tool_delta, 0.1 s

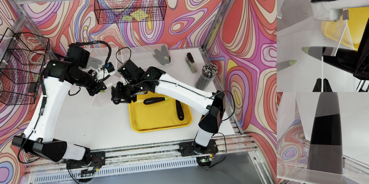R -120 618 320, -68 73 -7, 73 68 -4, 32. L -175 579 365, 39 88 25, 53 1 -85, 1. Camera 865, -2 86 50, 100 3 0

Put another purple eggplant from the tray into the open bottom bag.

R502489500504500498489 L502503500498501500499
